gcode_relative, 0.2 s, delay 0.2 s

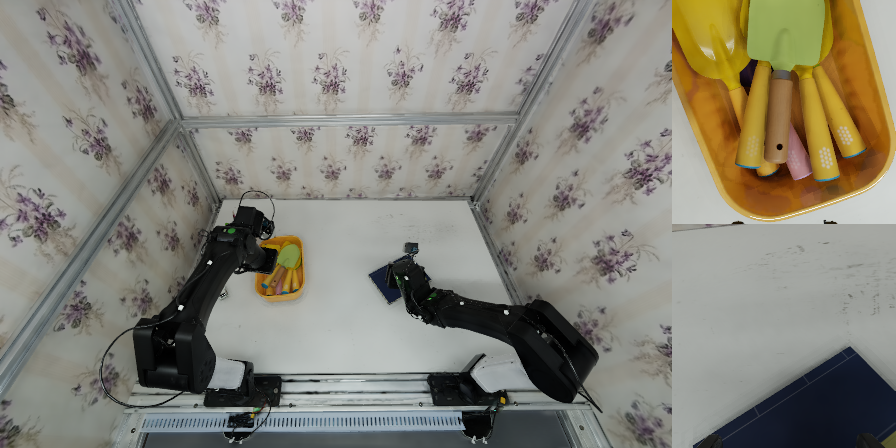R 335 -155 115, 87 0 -50, -5 -100 -9, 59. L 303 258 174, 31 -9 -95, -20 -98 3, 32. Camera -129 47 877, 64 0 -76, 0 -100 -1

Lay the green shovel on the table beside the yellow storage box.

T1 G91 G1 X4.1 Y-45.7 Z-4.3 A-0.7 B-3.6 C-0.8 S59.8
T2 G91 G1 X-0.6 Y-0.2 Z0.4 A0.0 B0.0 C0.0 S33.1
